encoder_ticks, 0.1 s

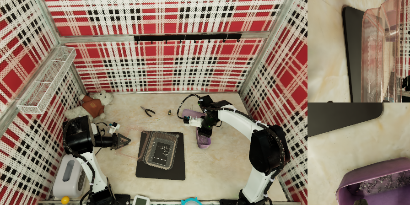R joints 22 105 82 -60 -7 -51, 330 -144 109, 6 16 -99, 96 -29 1, 0. L joints 23 116 54 -47 65 31, 295 261 49, 21 -90 -39, -9 -41 91, 48. Camera -148 64 899, 66 5 -75, 5 -100 -3
2299,3244,2978,1366,1966,1473,0,2306,3364,2663,1512,2788,2401,48

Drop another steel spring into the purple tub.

2249,3242,2968,1390,1949,1523,0,2306,3364,2663,1512,2788,2401,48
